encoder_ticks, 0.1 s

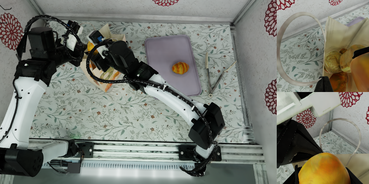R joints 49 114 100 -4 -6 0, 380 171 296, 55 79 -28, 82 -57 -1, 59. L joints -3 82 76 -35 21 18, 401 221 275, 69 -41 -60, -52 -85 -2, 2. Camera 35 1 874, 29 0 -96, 2 -100 1
2600,3351,3186,2002,1985,2048,59,2014,2982,2914,1653,2291,2253,2

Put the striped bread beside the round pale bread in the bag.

2600,3351,3186,2002,1985,2048,57,2014,2982,2914,1653,2291,2253,0
